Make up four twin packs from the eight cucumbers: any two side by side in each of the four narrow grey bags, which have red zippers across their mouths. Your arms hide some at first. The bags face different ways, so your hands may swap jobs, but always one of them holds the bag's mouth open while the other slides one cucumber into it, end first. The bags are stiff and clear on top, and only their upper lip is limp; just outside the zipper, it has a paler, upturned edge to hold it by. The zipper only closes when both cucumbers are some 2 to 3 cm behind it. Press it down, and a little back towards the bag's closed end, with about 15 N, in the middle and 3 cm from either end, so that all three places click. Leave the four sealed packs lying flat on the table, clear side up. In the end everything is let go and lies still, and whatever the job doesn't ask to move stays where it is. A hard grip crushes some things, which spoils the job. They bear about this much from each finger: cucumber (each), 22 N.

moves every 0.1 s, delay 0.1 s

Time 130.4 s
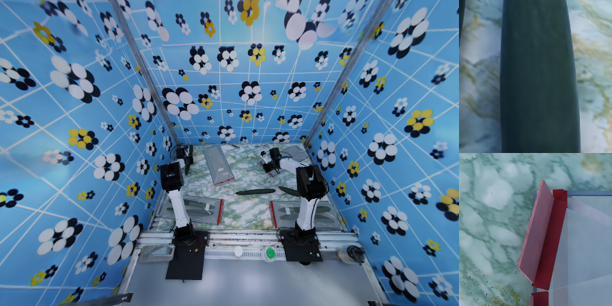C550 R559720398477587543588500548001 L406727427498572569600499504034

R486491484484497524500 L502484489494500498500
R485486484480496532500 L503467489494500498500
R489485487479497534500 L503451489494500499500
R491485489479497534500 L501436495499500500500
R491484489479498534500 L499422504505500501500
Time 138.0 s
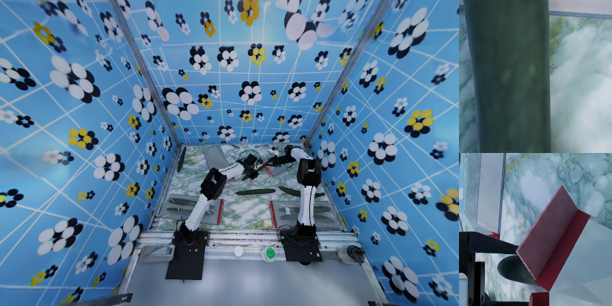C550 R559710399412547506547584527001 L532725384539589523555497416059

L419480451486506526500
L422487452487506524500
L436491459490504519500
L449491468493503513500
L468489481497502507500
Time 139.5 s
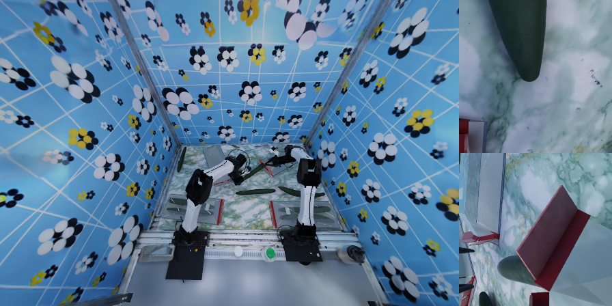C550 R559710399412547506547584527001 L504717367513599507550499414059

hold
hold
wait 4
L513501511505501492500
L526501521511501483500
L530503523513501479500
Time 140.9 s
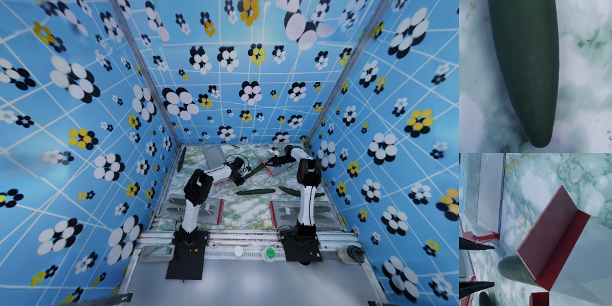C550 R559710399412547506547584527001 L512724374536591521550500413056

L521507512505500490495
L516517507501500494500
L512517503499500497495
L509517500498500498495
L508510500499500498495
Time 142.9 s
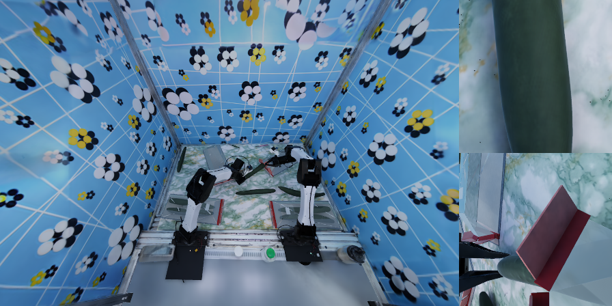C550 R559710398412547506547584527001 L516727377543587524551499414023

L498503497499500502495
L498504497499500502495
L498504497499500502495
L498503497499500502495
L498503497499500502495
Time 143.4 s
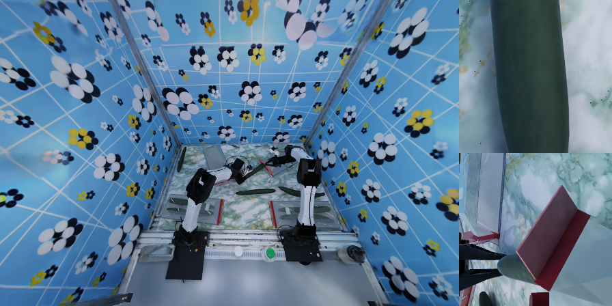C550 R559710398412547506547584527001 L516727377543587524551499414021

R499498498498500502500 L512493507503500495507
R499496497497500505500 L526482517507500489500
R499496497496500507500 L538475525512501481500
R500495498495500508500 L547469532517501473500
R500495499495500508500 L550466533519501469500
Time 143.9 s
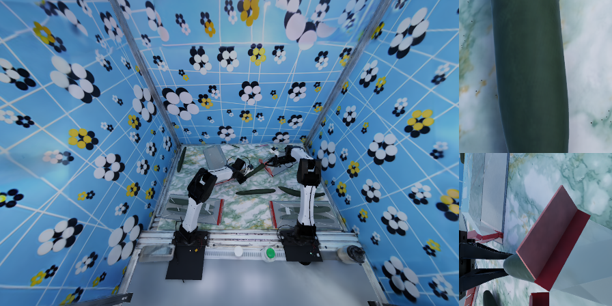C550 R559709398410543505543587525001 L523727381550581529551499414021

R500494499495500508500 L548465532519501468500
R501494499496500508500 L547463531520501468500
R501494498496500508500 L547460531520501468500
R501496500496500507500 L549458532521502467500
R502498502497500506500 L550457532521502466500
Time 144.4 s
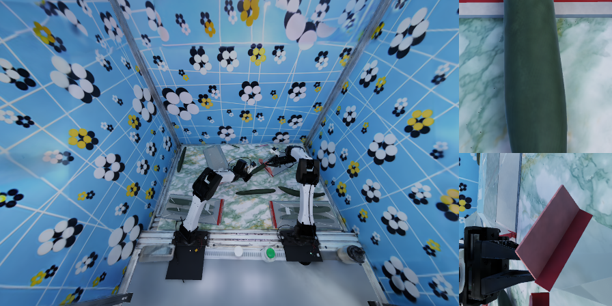C550 R559709399407537503537591521001 L536727390569560540551499414021

R501498502498500504500 L551458533520502466500
R501498500499501503500 L550461531519502468500
R501497499 L548467528516501473500
R501497499 L545472525513501477500
R500497498 L542476524510501482500
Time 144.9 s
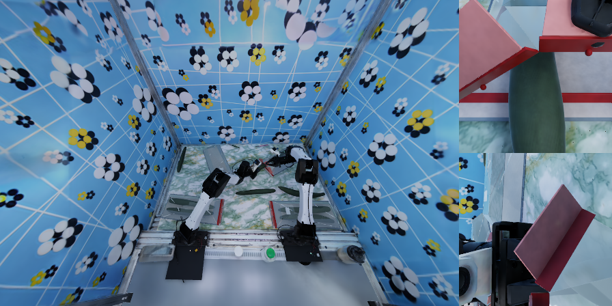C550 R560709399406535503535591520001 L552727400581534547550498414020

R500497498 L539481523508501486500
R500500500500500500500 L500500500500500500500
L500500500500500500500
L487503489498500503500
L495501497
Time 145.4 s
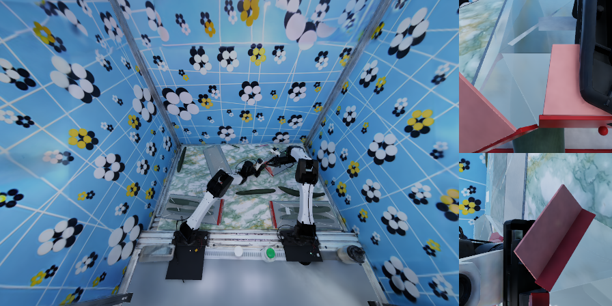C550 R560709399406534503534592520001 L556726402583528548551499414020

L496501498
L495501498
L497499498498501502500
L498497498498502502500
L499493499
L500489500499502501500
L500489500
L500489500
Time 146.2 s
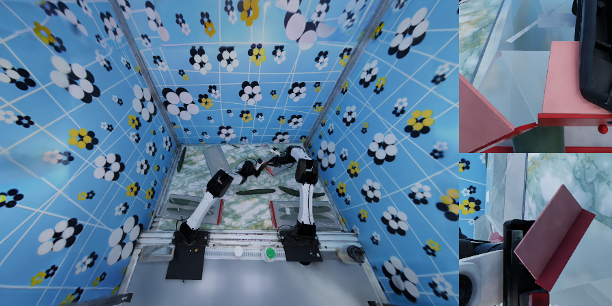C550 R560709399406534503534592520001 L557726402583529548550499414020

L500489500
L500489500
L500489500
L500489500
L500489500
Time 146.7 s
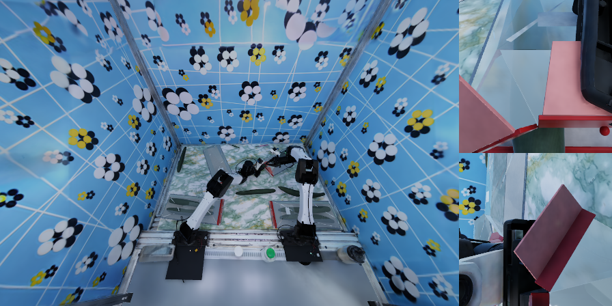C550 R560709399406535503534592520001 L557726402583530548550498414020

L499488500
L500482500501502497500
L501475500502502495500
L501472500502502495500
L501469501503502494500
L501469501503502494500
L501469501503502494500
L501469501503502494500
L501470501503502494500
L502470501503501495500
L502471501504501495500
L503473503505500495500
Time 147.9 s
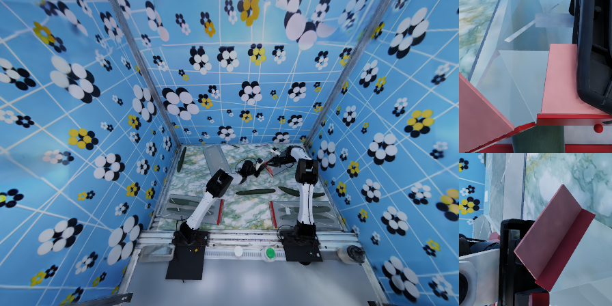C550 R560709399406535503535592520001 L557723402584529546549496413020

L502478504505500496500
L502486503504499497500
L501493503503499498500
L501493503503499498500
L500494504503499498500
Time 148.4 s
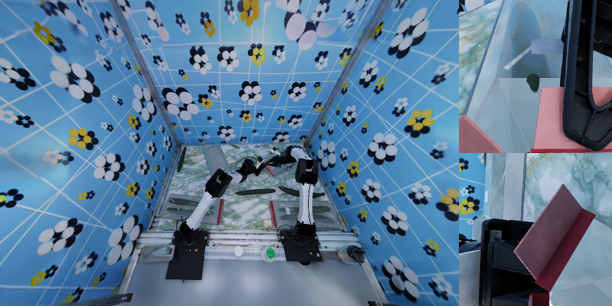C550 R560709399406535503535592520001 L557720402585527546548496413020

L500494503503499499500
L500495503503499499500
L501495503
L500495503
L500496502
L500496502
L501496502
L501496501
L501496501
R500501498 L501496501
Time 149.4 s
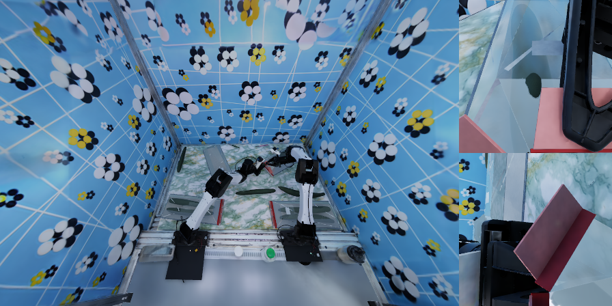C550 R560709400406534503534592521001 L557720402585526547549498413020

R500501498 L501497501
R500501498 L501497501
R500502498 L501497501
R500502498 L503503502
R500502498 L505508504
R500502498 L509512507
R500502498 L514516509500500498500
R500501497 L518517510
R499501496496500500500 L520518509498500498500
R498501496496500500500 L521518508
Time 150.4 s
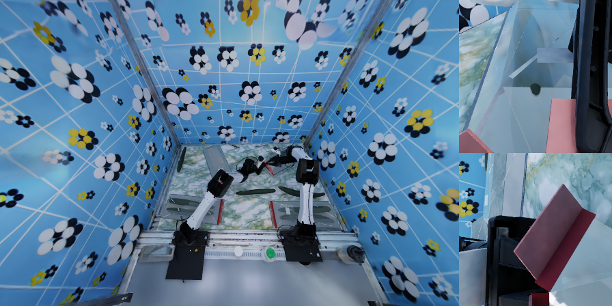C550 R561709400406534505535591523001 L561720406586520548549500413020

R498501496496500500500 L522519507496500500500
R498501496496500500500 L523516506497500500500
R498501497496500500500 L524514506497500499500
R498501497496500500500 L518514502496500500500
R495501496496499500500 L513513499495500502500
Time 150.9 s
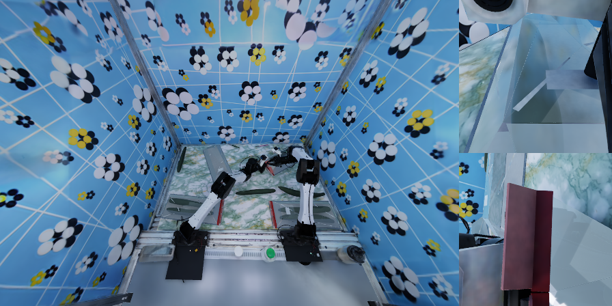C550 R563709401406534506535591522001 L568721411587513548548501412019

R492501495496498500500 L507513497494500503500
R492501495496498500500 L506513497494500503500
R492501495496498500500 L506513497494500503500
R492501495496498500500 L506513497494500503500
R492501495496498500500 L506513496494500503500
R492501495496498500500 L506513497494500503500
R492501495496498500500 L505521496493499504500
R492501495496498500500 L504528495491499506500
R492501495496498500500 L507526496492499505500
R492501495496498500500 L511525497493500504500
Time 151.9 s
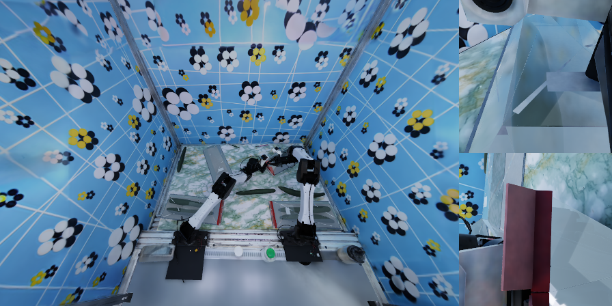C550 R563709401406534506535591522001 L569721411587514548548501412019

R492501495496498500500 L510524497493500504500
R490501495496498500500 L508524496493499505500
R489501495496498500500 L505523496492499505500
R489501495496498500500 L504523496492499505500
R489501495496498500500 L504523496492499505500
R489501495496498500500 L504523496492499505500
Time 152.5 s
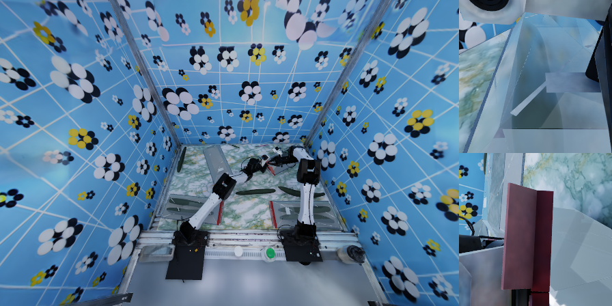C550 R563709401406535507535591522001 L570721411587513548548501412019

R489501495496498500500 L504522496493499505500
R489501495497497500500 L504522496493499505500
R489501495497497500500 L503522495493499505500
R489501495497498500500 L503522495493500505500
R489501495497498500500 L503522495493500504500
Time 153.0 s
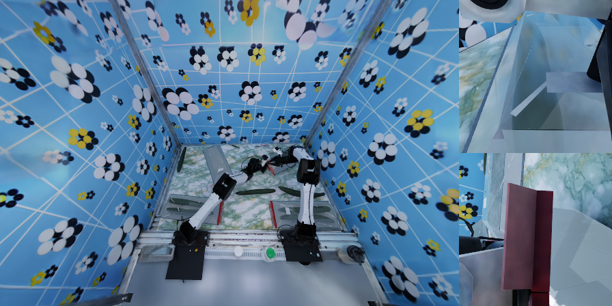C550 R563709401406535507535591522001 L570722411587514548548501412019

R489501495497497500500 L503521495493500504500
R489500495496497501500 L503521496494500504500
R489500495496497501500 L502520495494500504500
R489500495496498501500 L501519496495500504500
R490501496498498501500 L499517497495500504500
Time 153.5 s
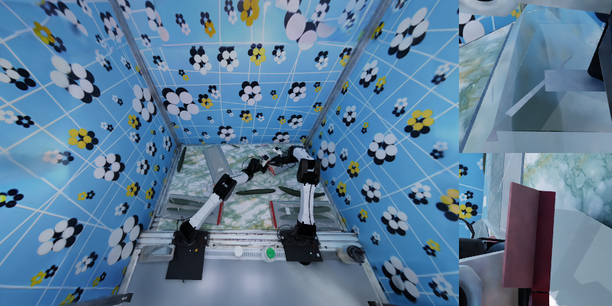C550 R563709400407535506536591520001 L572723411586515548549500413019

R492501498 L498515498496500503500
R493501499 L498514499497500503500
R493501499 L498514499497500503500
R493501499 L498514499497500503514
R493501499 L498514499497500503507
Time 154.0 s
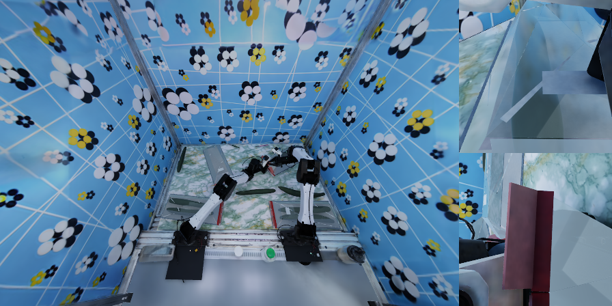C550 R562709400406535506535591520001 L572723410586516548549499413023

R494502498 L498514499497500503500
R495502499 L497513499497501503500
R500502501 L497513499498501503500
R500503501 L497513499498501503500
R500503501 L497513499498500503500
R500502501 L487509494498501503500
R500502501 L477505488499501504500
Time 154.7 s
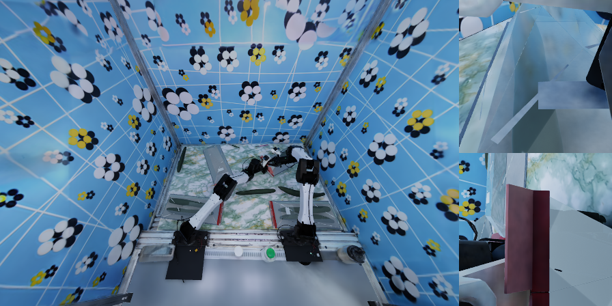C550 R561708399406535504535592519001 L572723410586516548549499413027

R500503501 L466508482497501508500
R504502503 L461510478495502511500
R510502506502502500500 L455512473492503515500
R509500505 L447513472490502518500
R507499505 L438506469487501521529
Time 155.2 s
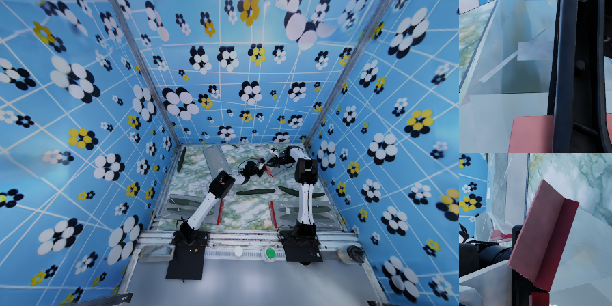C550 R558709398406534501534592520001 L556726399583532545548498412033

R507499505 L434499467485501523529
R506499503 L438477469486500522517
R505498501 L443459471488500520500
R503497500 L442448480492497515500
R501497500 L435448487495494511500
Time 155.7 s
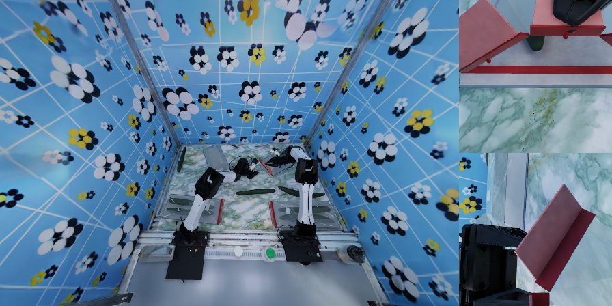C550 R559709399406534502534592519001 L536712391573554541551496414055

R501497500 L421467498496488508500
R501497500 L410485506495484506500
R501497500 L405498509494482506500
R501497500 L406501508494482506500
R501497500 L409496506495482505500
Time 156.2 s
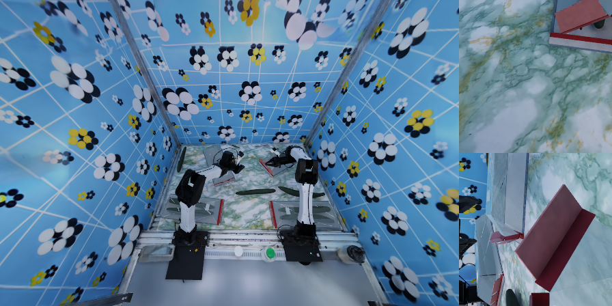C550 R559709399406534502534592519001 L502705396559561552569495428055

R501497500 L411492505496482504500
R501497500 L411491504496483504500
R500497500 L411493504496483504500
R500497500 L411495502495483504500
R500497500 L413497500494483504500
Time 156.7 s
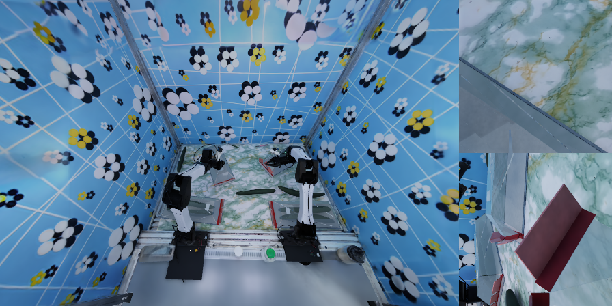C550 R560709399406534503534592519001 L469701402543565563585495447055

R500497500 L415496499494484504500
R500497500 L416493501495484504500
R500498500 L416487505496483503500
R500497500 L416485508497483503500
R500498500 L416490507496483503500
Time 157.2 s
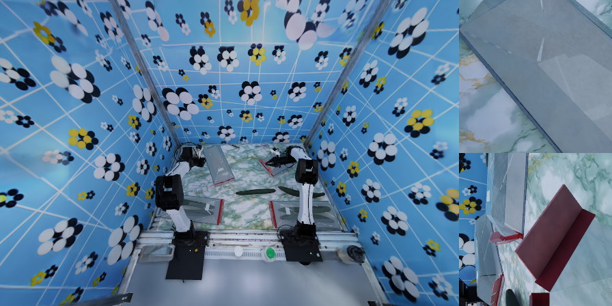C550 R560709399406534503534592519001 L430697406521569569597496475055

R500498500 L416499505493482503500
R500498500 L417504504491482503500
R500498500 L417504504492482503500
R499498500 L428499505495485503500
R499498500 L439497505497488503500
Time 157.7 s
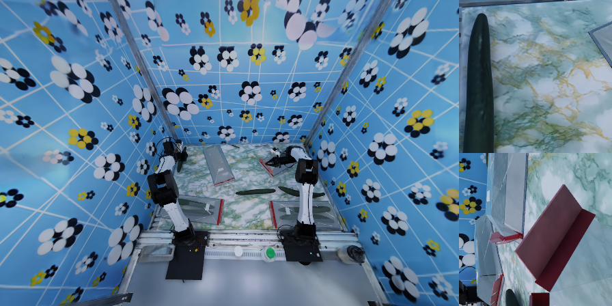C550 R560709399406534503534592519001 L399694412503572570600498498055

R499498500 L465500501497493502500
R499498500 L485503497497497501500
R499498500 L497506494497500500500
R499498500 L499506494497500500500
R499498500 L499505495
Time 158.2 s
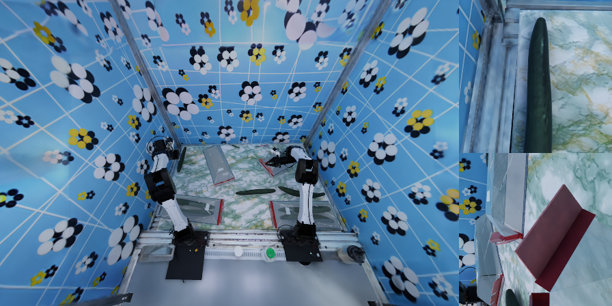C550 R560709399406534503534592519001 L390693413497572569600500504055

R500498500 L499505495
R499498500 L499504496
R499498500 L500504497
L500503498
L500503498
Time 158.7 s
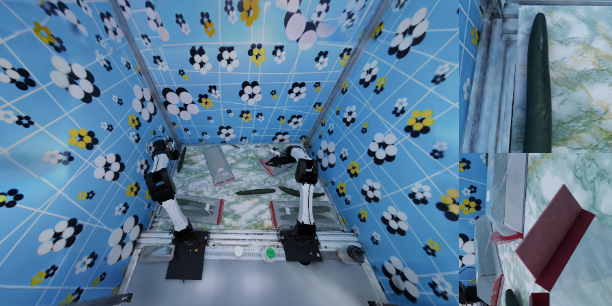C550 R560709399406534503534592520001 L390694412497573568600500504055

L500503498
L501502498
L501503498
L501502498
hold
hold
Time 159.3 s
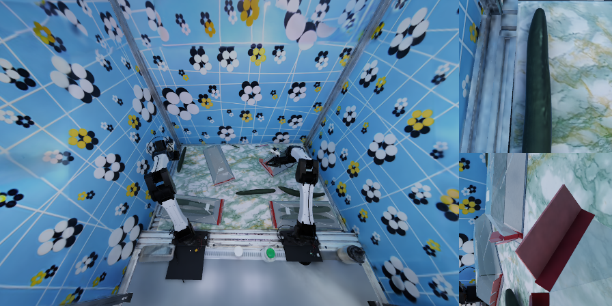C550 R560709399406534503534592520001 L390695412497574567600500504055

L500498500
L500498501
L500498501
L500498501
L500498501
L500498500
L499498500
L499498500
L500498501
L499509512503502500495
L497519524506503501495
L496539533506504500500
L497558537504505499500
L499558532502504499500
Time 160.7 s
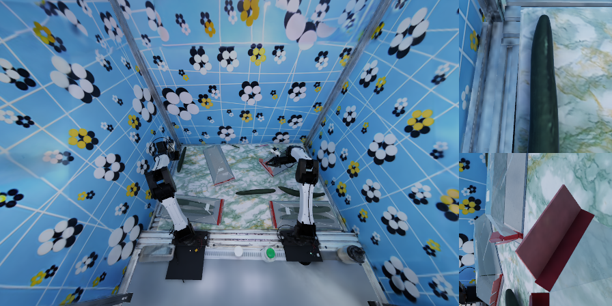C550 R560709399406534503534592520001 L388705418498572569600500503051

L501547528502504500500
L502528524505504501500
L501516522507503502500
L501518516505502501500
L502525511502502500500
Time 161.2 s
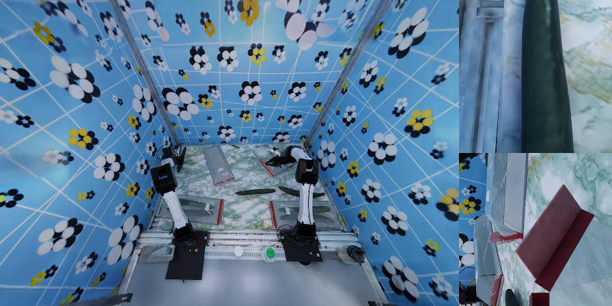C550 R560709399406534503534592520001 L388721423500573569600499501051

L503523506500502499495
L504517504500502499495
L503508504501502499495
L503505505502502499495
L504506504501502499495
